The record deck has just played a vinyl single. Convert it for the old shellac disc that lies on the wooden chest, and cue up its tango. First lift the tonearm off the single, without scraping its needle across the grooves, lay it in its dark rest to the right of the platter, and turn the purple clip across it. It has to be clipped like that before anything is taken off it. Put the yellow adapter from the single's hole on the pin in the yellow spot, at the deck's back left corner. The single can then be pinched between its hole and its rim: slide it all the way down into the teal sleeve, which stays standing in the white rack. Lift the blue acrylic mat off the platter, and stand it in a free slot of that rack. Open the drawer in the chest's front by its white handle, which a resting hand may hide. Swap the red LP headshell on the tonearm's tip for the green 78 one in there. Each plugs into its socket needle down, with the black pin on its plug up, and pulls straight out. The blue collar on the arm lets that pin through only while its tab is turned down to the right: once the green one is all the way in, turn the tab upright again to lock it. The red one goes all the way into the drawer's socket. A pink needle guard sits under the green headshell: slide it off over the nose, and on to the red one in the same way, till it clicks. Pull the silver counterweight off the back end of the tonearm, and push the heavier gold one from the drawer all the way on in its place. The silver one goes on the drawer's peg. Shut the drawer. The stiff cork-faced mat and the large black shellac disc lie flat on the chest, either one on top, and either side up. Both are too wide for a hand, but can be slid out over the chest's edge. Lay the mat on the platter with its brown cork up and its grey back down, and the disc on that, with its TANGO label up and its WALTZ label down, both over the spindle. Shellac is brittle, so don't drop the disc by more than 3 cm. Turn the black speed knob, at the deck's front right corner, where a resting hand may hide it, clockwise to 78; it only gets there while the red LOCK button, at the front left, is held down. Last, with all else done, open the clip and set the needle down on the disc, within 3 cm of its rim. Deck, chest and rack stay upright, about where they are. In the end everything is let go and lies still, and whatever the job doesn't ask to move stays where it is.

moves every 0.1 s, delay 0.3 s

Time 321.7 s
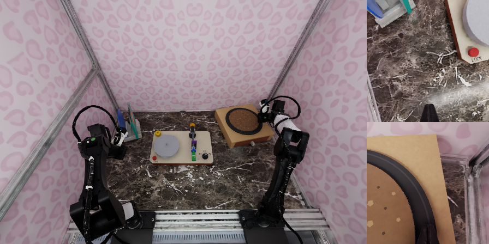C549 R629703434496572570599494511000 L420678349510591540597500476000

R478502504499495501500
R475501504499494502500
R473502503499494502500
R472502501499493502500
R470502501499493503500
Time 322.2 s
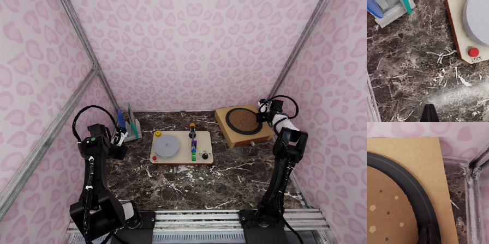C549 R628703436498571570599492511000 L420678349510591540597500476000

R468502501498492503500
R466502500498492503500
R465502500498492503500
R464502500498491503500
R470502498498492504500
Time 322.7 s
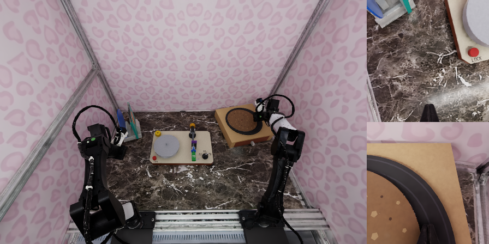C549 R623703438496571570599491514000 L420678349510591540597500476000

R471502498498493504500
R472502497498493504500
R471502497498493504500
R473502497498493504500
R474502496498493504500
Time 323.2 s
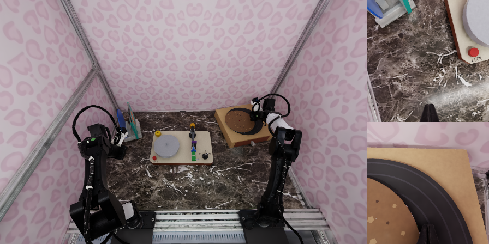C549 R617703439494571570598491517000 L420678349510591540597500476000

R475502496497493504500
R474502496497493504500
R471502496497493504500
R473502496498493504500
R476502495498493504500
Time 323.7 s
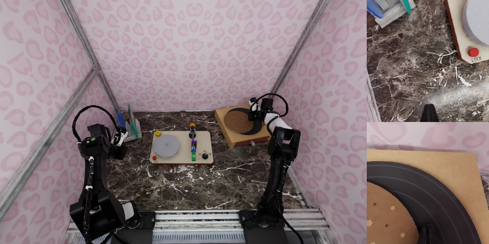C549 R614703439493571570598491519000 L420678349510591540597500476000

R479502495497494504500
R482502494497494504500
R482502494497494504500
R482502494497494504500
R483502494497495504500
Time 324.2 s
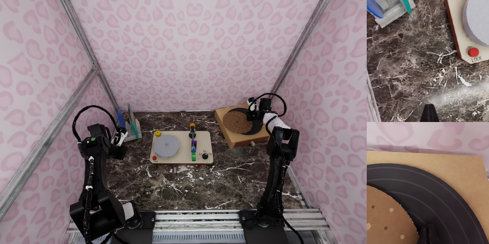C549 R612703440492571570597491521000 L420678349510591540597500476000

R485502495498496503500
R487502495498496503500
R488501495498496502500
R490501495498497502500
R493502495498498501500
R496502495
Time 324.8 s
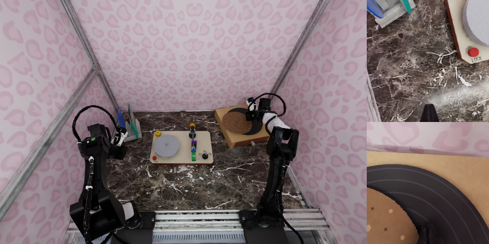C549 R609703440489571570597492523000 L420678349510591540597500476000

R496502495
R496502495
R494501492
R492500488
R489499485
R489498484
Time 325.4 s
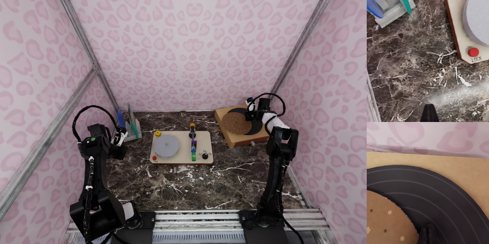C549 R608703440487571570597493524000 L420678349510591540597500476000

R491498484
R493497485
R494497485
R495496486
R496496486
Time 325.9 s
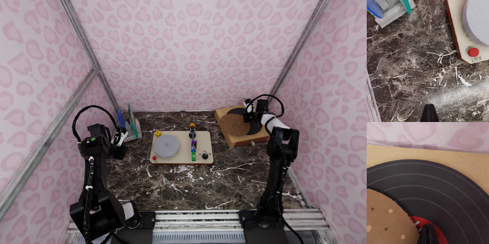C549 R604703436485571569596494527000 L420678349510591540597500476000

R496496486
R497496487500503499500
R499496488500503499500
R501496490500504499500
R501496491500504499500
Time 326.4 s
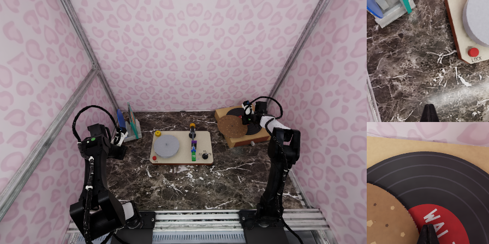C549 R600703431484571568596495528000 L420678349510591540597500476000

R501496491499504499500
R501496490499504499500
R502496492499503499500
R504496493499503499500
R506496495500503499500
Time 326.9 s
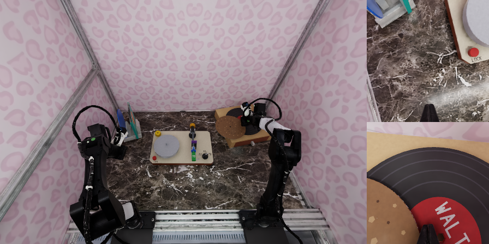C549 R597703428484571568596495528000 L420678349510591540597500476000

R506496496500504499500
R506496496500504499500
R506496496499503499500
R506495496499503499500
R506496496499503499500
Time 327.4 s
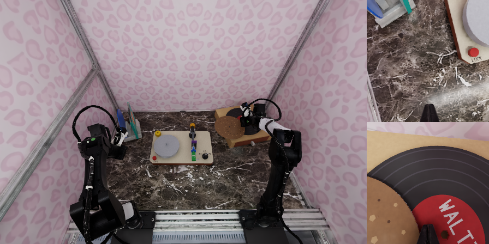C549 R596703427484571568596495528000 L420678349510591540597500476000

R506496496499503499500
R506496497500503498500
R506496499
R506496501
R505496502
R505496502
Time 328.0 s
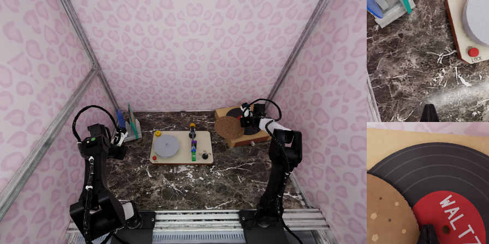C549 R596703426485572567596496527000 L420678349510591540597500476000

R504496502
R504496502
R503496503
R503496503
R503496503
R502496503
R501496503
R501496503
R501496503
R501496503
R500496503
R500496503
R505494503
R509492504
R509481504
R511471503501500500500
R509453498
R504437493504498498500
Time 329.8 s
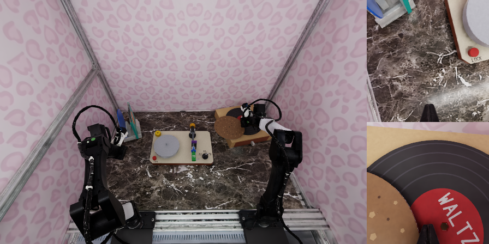C549 R597703425486573567597495526000 L420678349510591540597500476000

R494439486507496490514
R486447482510495483507
R481466481510494478505
R474485482509493476500
R476491487510493475507
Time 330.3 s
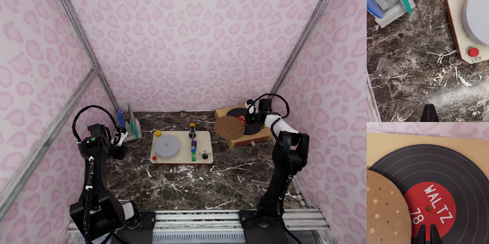C549 R602691421492575566597490523007 L420678349510591541597500476000

R481488490512494475500
R483480492514495474507
R482474494516495474505
R480474494516495475507
R480476493515495475505
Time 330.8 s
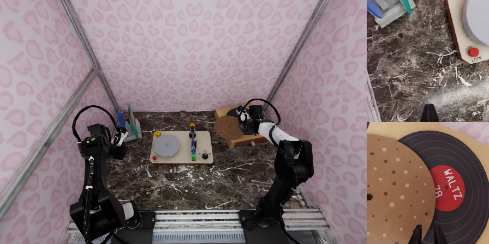C549 R592691408508574566587463532015 L420678349510591541597500476000

R481478492515495476507
R480478492515496476505
R480477491515496476507
R479476491515496476505
R479476490515496477507
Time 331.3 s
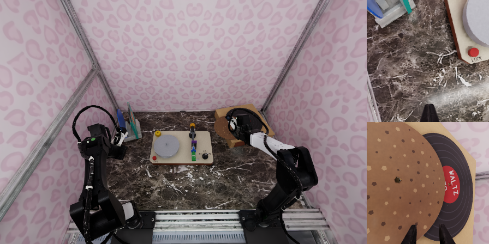C549 R583691399523564573567435536026 L420678349510591541597500476000

R480477489515497477505
R479477488515497478507
R478477487515497478505
R478478487515497479507
R478479487515497480505
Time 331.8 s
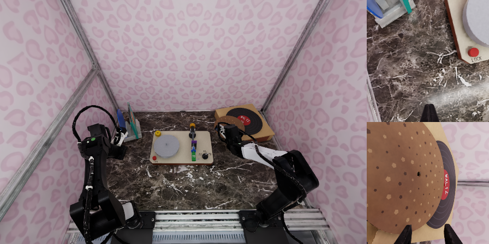C549 R574691391534549580539415535037 L420678349510591541597500476000

R480486490514498484505
R483495492514498487500
R487508496513499493500
R491514499512499498500
R492505503511500502500
